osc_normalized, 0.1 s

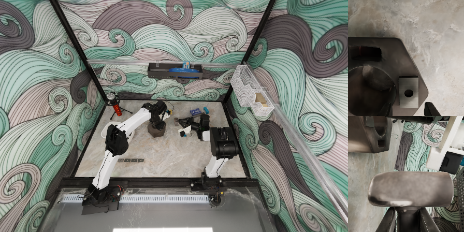R 389 -192 150, 58 79 -19, 15 12 98, 20. L 388 -44 104, 14 -19 -97, -78 -63 1, 35. Camera -146 -61 882, 62 -10 -77, -12 -99 3

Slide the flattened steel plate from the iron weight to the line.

[0.002, -0.004, -0.001, 0.005, 0.001, -0.002, 1.00, -0.001, -0.002, 0.003, 0.000, 0.000, 0.000, 0.28]
